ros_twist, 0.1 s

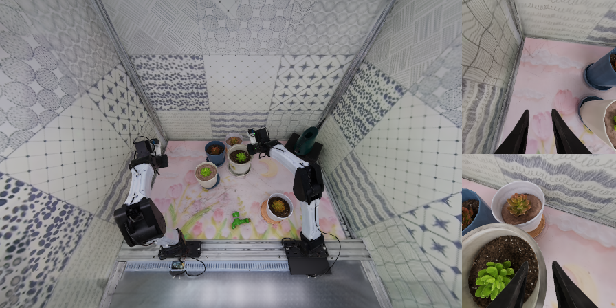R 533 -69 152, 60 28 -75, 38 -92 -4, 35. L 395 433 211, 64 8 -76, 13 -99 1, 36. Camera -98 55 887, 62 0 -78, 0 -100 0

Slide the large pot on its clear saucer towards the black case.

right_twist: {linear: {x: 0.000, y: 0.000, z: 0.000}, angular: {x: 0.00, y: 0.00, z: 0.00}}
right_gripper: {position: 0.034}
left_twist: {linear: {x: 0.000, y: 0.000, z: 0.000}, angular: {x: 0.00, y: 0.00, z: 0.00}}
left_gripper: {position: 0.036}
